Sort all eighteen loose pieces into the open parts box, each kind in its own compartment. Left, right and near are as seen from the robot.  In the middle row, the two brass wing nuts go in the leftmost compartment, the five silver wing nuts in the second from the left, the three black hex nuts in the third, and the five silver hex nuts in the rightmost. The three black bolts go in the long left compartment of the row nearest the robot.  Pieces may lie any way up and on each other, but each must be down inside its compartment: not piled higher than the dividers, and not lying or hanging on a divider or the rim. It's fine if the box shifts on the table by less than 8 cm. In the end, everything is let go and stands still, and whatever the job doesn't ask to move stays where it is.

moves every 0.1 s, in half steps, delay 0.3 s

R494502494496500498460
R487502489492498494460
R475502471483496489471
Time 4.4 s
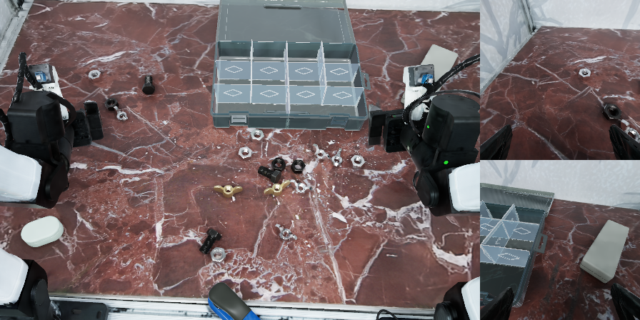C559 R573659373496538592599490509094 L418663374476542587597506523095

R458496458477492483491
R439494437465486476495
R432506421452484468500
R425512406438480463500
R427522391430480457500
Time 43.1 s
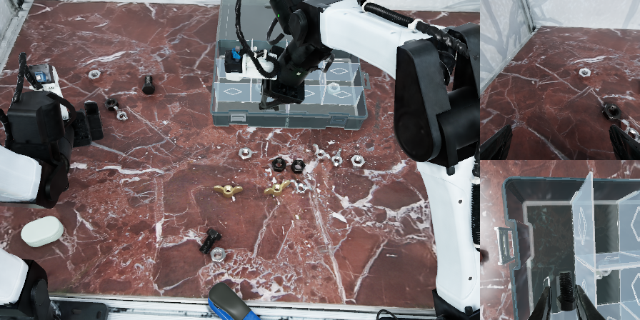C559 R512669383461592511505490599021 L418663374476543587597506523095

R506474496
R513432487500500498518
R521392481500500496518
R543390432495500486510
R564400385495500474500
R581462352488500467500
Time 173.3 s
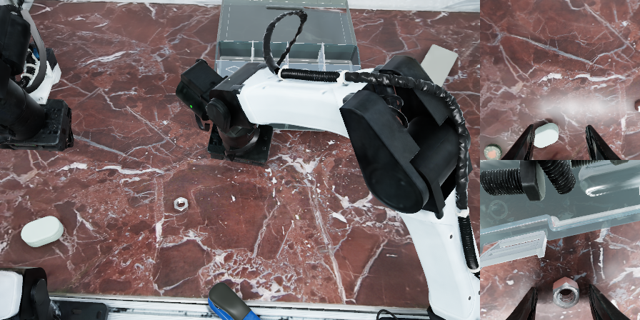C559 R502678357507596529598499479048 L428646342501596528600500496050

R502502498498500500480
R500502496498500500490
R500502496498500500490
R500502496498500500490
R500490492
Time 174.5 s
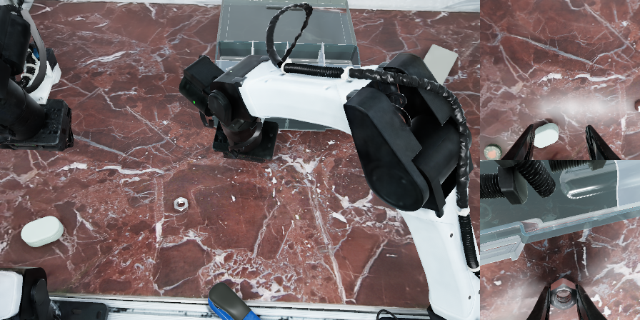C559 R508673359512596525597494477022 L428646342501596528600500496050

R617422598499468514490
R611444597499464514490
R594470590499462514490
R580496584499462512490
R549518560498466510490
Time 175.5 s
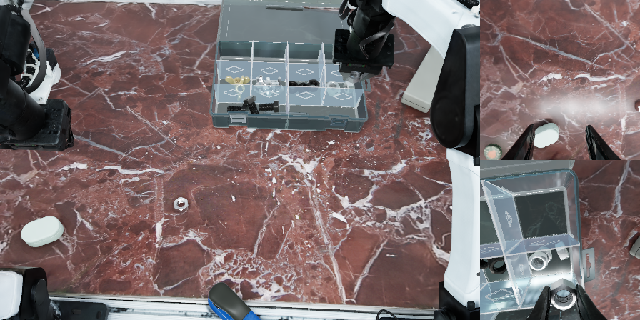C559 R556664392503599516599499489023 L428646342501596528600500496050

R473520517512490509490
R473512521514490509490
R475504519512490509490
R475500515508490508490
R475496511506492508490
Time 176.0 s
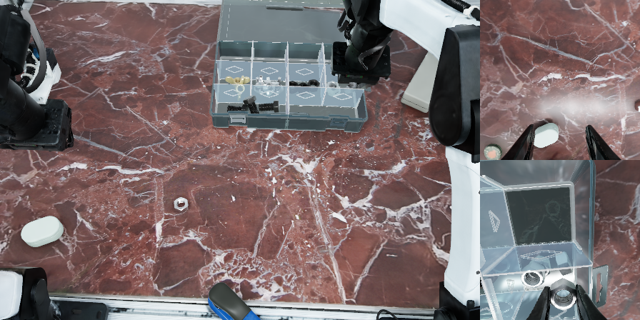C559 R555670393501598518600500492023 L428646342501596528600500496050

R474496509506492508490
R476496509506492508490
R476496509506492508490
R476496509506492508490
R478496509506492508490
R482496505504494506490
R486496503502496504490
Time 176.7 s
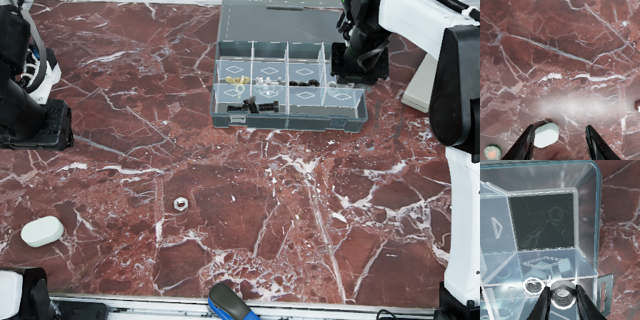C559 R554671394500598520600501493023 L428646342501596528600500496050

R490496498
R494496496
R498496498
R500496500
R500496500
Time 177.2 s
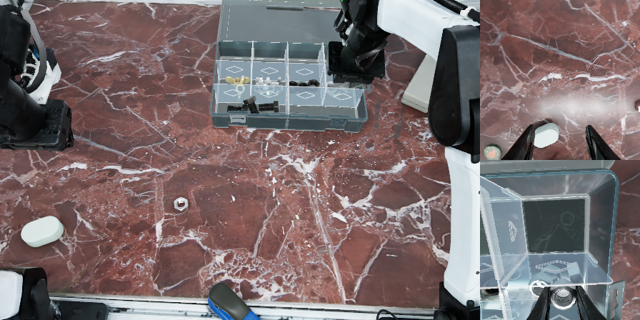C559 R552671395497598522600504496023 L428646342501596528600500496050

R500496500
R500496500
R500496500
R500496500
R500496500
R500496500
R502496500
R500496500
R500496500
R500496500
R502496500
R502496500
R502496500502500500514
R502496500502500500506
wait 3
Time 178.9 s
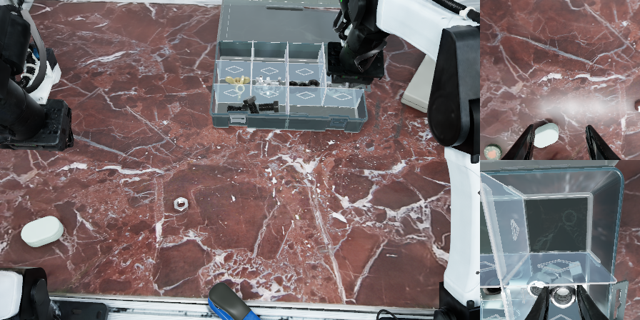C559 R552671395497598522600504496031 L428646342501596528600500496050

hold
hold
R502484500
R502472500
R502436496
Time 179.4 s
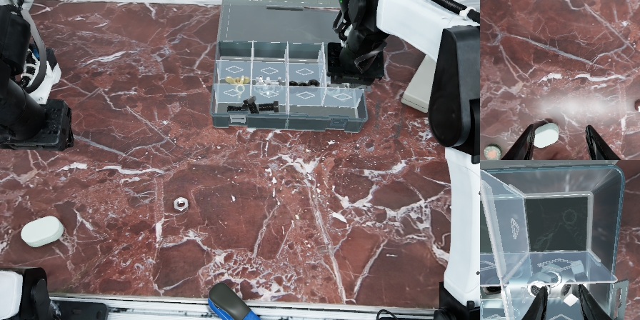C559 R552671394497598522600504496028 L428646342501596528600500496050

R502398496
R462384468502498500520
R425390436502496498520
R389430397496494496512
R374470382492494494500
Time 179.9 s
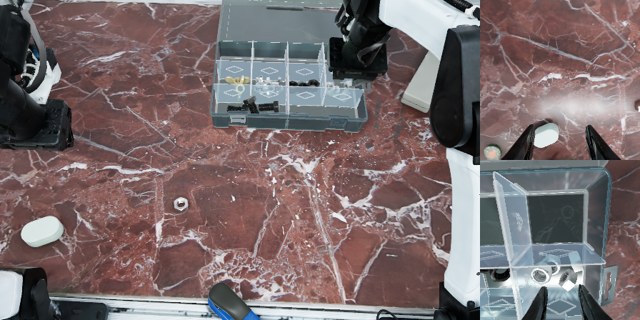C559 R551662394497597522600504496037 L428646342501596528600500496050

R382506380490498494500
R391518389492504494500
R393518397496506494500
R387514405500508496500
R385516405502508496500
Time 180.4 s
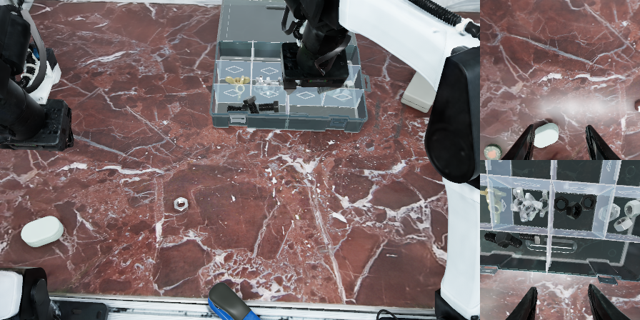C559 R524654370496598518600503508048 L428646342501596528600500496050

R385520405502508498500
R387530407500508496500
R387544407498508494500
R394556417498508492500
R400562425496508492500
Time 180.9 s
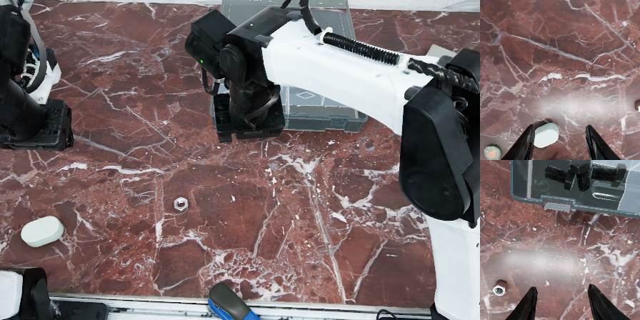C559 R498656347496599517599502514048 L428646342501596528600500496050

R423560442498510492500
R438556457500510492500
R467558482500510492500
R486560501502510494500
R499562514502510494500
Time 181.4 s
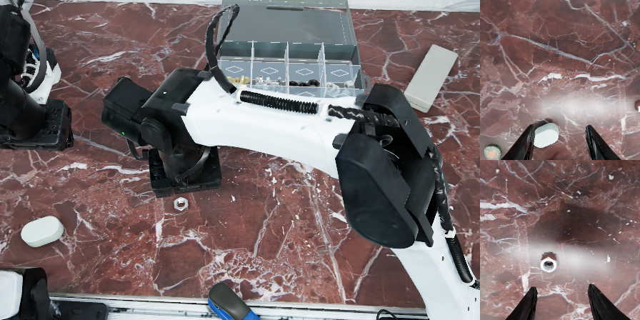C559 R477665330496599514599501517048 L428646342501596528600500496050

R501566518502508496500
R503566518502506494500
R507564518502506494500
R505552518502506494500
R507542518502506494500
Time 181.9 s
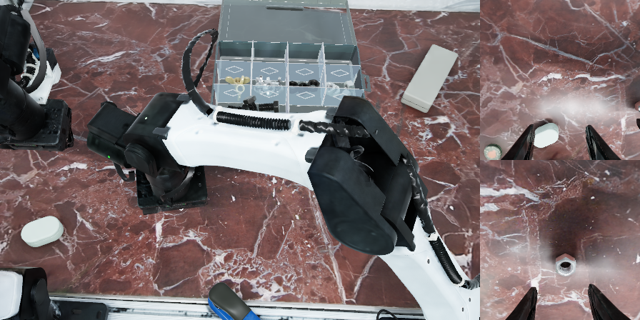C559 R474672328497599514599501516048 L428646342501596528600500496050

R507536518502506494500
R509534516502506492500
R511534513502506492500
R513534513500506492500
R511534513500506492500
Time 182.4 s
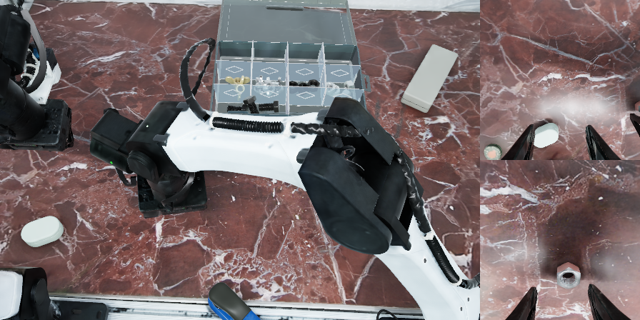C559 R474674328496599514599502516048 L428646342501596528600500496050

R511528512500506492500
R506516508502504496500
R500500500500500500500
hold
hold
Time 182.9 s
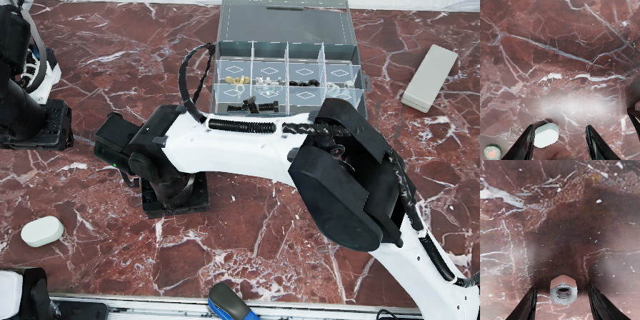C559 R475678329499599514599499514048 L428646342501596528600500496050

hold
R500500500500500500463
R500500500500500500463
R500500500500500500480
R500500500500500500490
R500500500500500500490
R500500500500500500490
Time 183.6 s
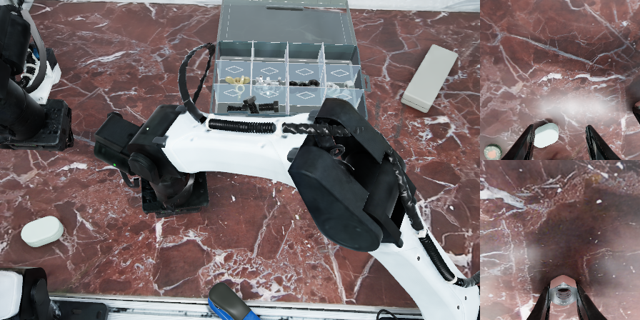C559 R475678329499599514599499514022 L428646342501596528600500496050

R502486498
R502472496
R525444517
R546416538504504502490
R584398574506506504490
R611384599510506508490
R632396612512504507490
R636414614512502505490
R631436610510498506490
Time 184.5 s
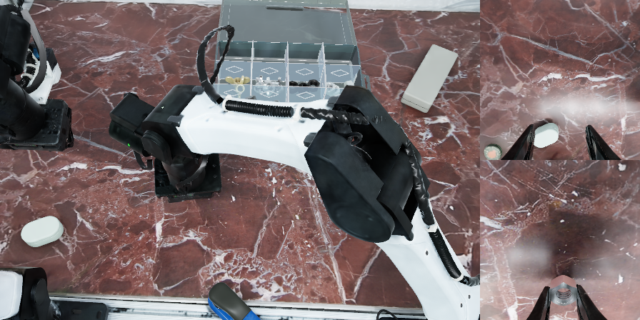C559 R486670339500599514600499508022 L428646342501596528600500496050

R627446608510494506490
R623450608512494507490
R618448612515492511490
R614450613517492513490
R612452617517492513490
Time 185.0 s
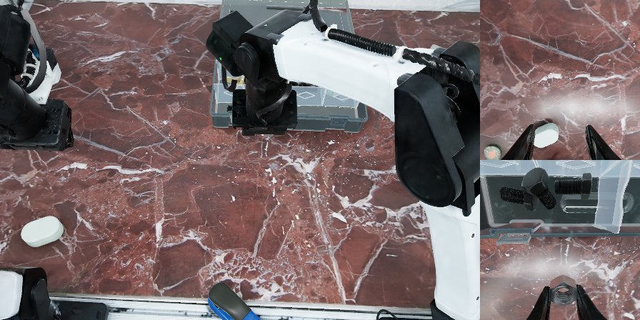C559 R517662364502598517600498498022 L428646342501596528600500496050

R598456615519492513490
R586466616519490513490
R562496589512488509490
R545514570508488508490
R514522543506488508490
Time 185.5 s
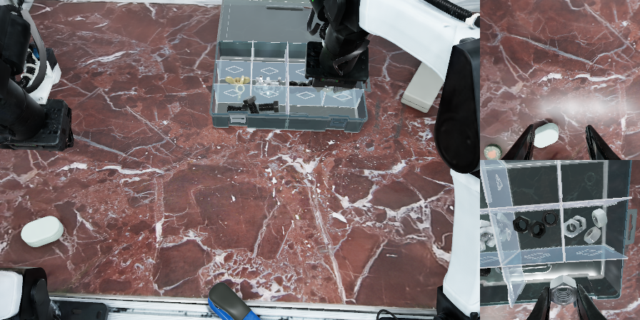C559 R545657386500597525600502491022 L428646342501596528600500496050

R491522530508488510490
R477522523510488510490
R477532515508490508490
R481532511506492508490
R481526513506492508490
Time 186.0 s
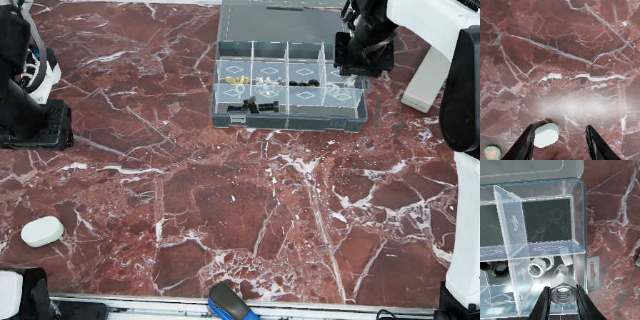C559 R554664393499597525600503492022 L428646342501596528600500496050

R481514515506492508490
R479504515506492506490
R481500511506492506490
R482496509504494506490
R482494507504494506490
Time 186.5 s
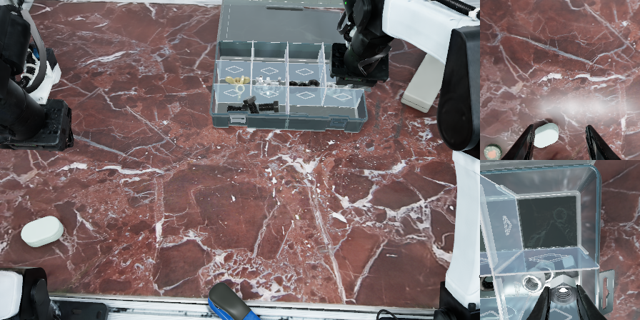C559 R554670394499597526600503493022 L428646342501596528600500496050

R482494507504494506490
R484494507504494506490
R484494505504494506490
R486494503502494504490
R490496500
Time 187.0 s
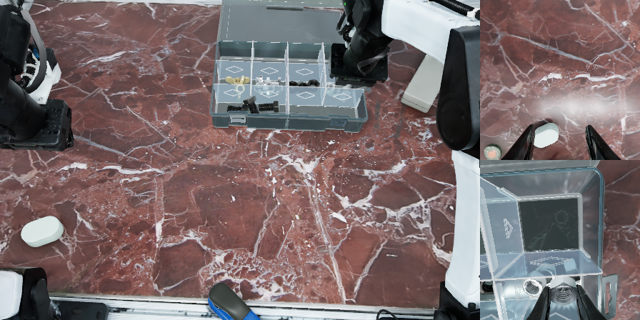C559 R553670394498596527600504494022 L428646342501596528600500496050

R494496500
R498496502
R500496502
R500496502
R500496502
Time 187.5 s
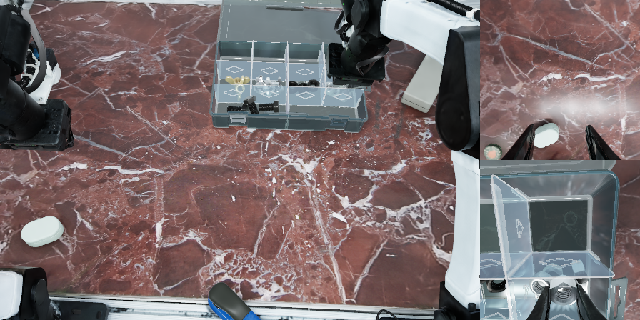C559 R551670395495596527600506496022 L428646342501596528600500496050

R500496502
R500496502
R500496502
R500496502
R500496502
R500496502
R500496502
R500496502
R500496502
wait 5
R502500498500502500514
R502500498500502500506
hold
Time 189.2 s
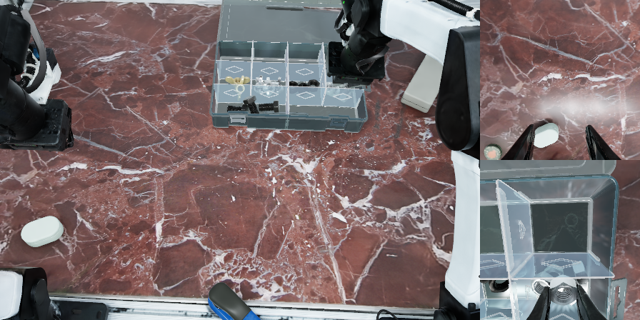C559 R551670395495596528600506497022 L428646342501596528600500496050

hold
hold
hold
hold
R502488496
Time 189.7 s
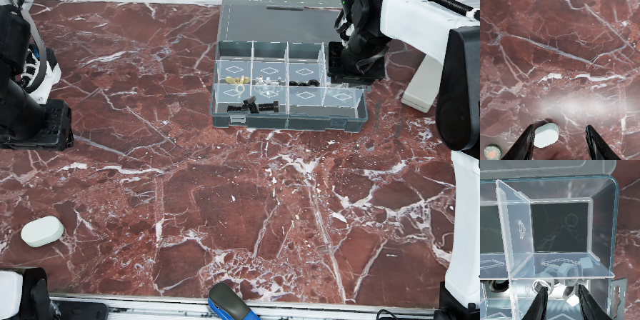C559 R551670395495596528600506496028 L428646342501596528600500496050

R502476496
R504440490
R503402488
R476370461502500502521
R450358428502498506521
R431378397498498506512
R424404388494500506500
R443444397490502504500
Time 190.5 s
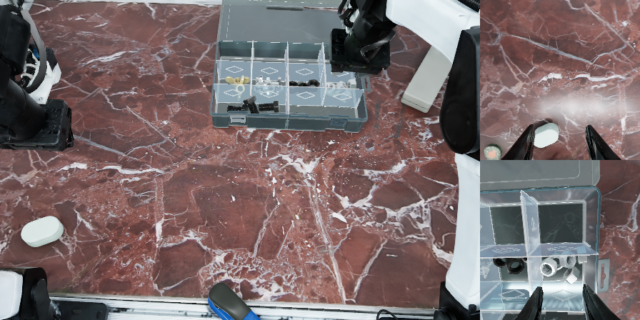C559 R549655391494596529600507497048 L428646342501596528600500496050

R460470410488506503500
R481486437488506503500
R490490456492506502500
R499492474494506500500
R501496480
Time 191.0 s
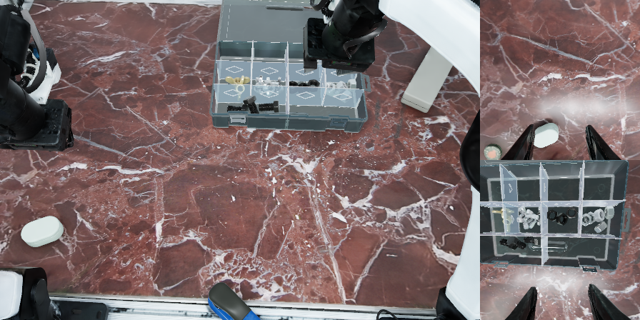C559 R534640374489595528599511500049 L428646342501596528600500496050

R501498486
R504496490
R504496492
R504496494
R504496494
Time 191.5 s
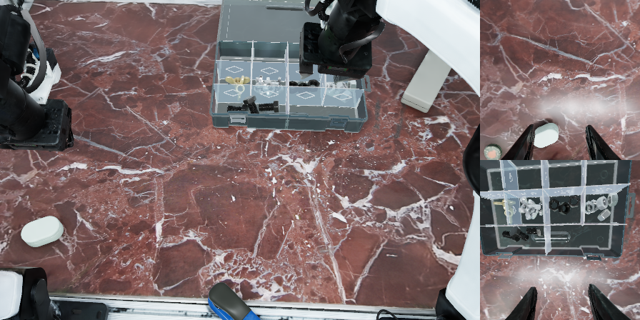C559 R533640372489596526599512497049 L428646342501596528600500496050

R502496496
R502496498
hold
hold
hold
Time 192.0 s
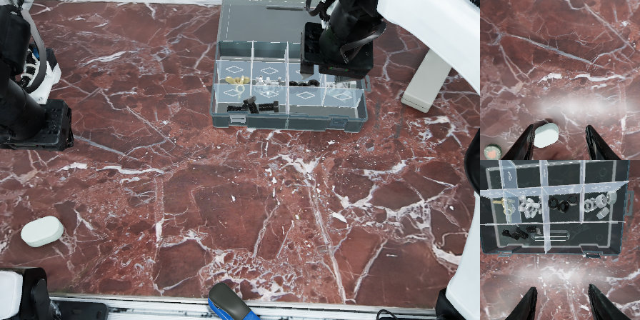C559 R534639371490596526599512497049 L428646342501596528600500496050

hold
hold
hold
hold
hold
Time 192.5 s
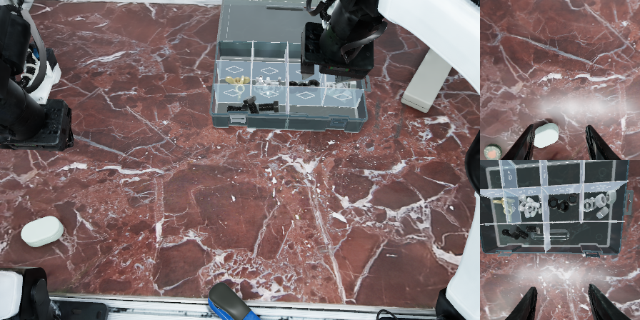C559 R534639371490596526599512497049 L428646342501596528600500496050

hold
hold
hold
hold
hold
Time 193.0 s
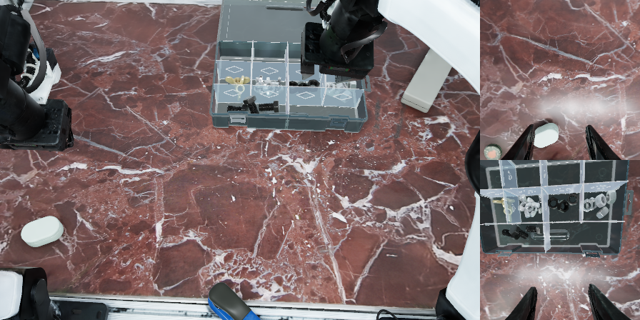C559 R534639371490596526599512497049 L428646342501596528600500496050

hold
hold
hold
hold
hold
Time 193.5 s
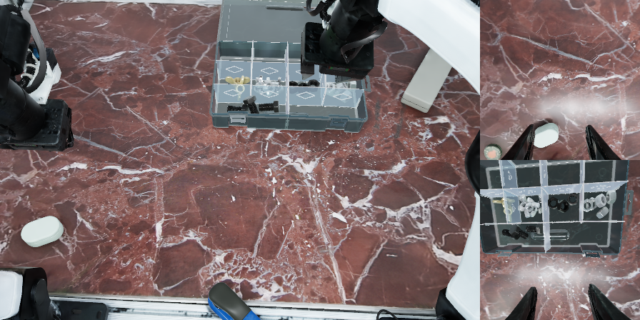C559 R534639371490596526599512497049 L428646342501596528600500496050

done
